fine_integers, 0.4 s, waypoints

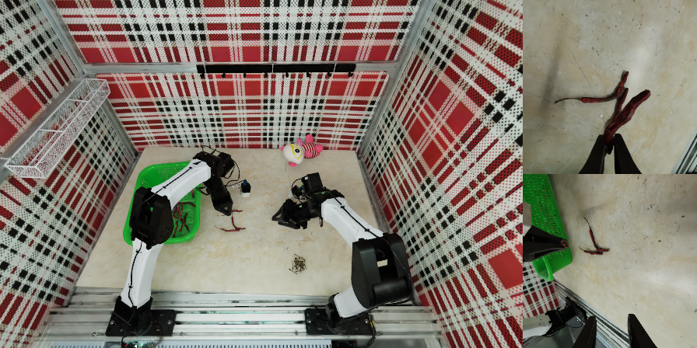R 292 -129 129, 13 69 -71, -13 -70 -70, 26. L 354 59 82, -22 -24 -95, -90 -33 29, 8. Camera -127 -70 878, 64 0 -77, 0 -100 0
29155,-12896,12854,-23579,2148,-903,2636,35363,5927,8238,23239,-15920,-632,753

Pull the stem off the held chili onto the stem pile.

29189,-6793,13410,-22353,1343,-1895,2632,34624,3902,10834,24461,-6829,-1858,572
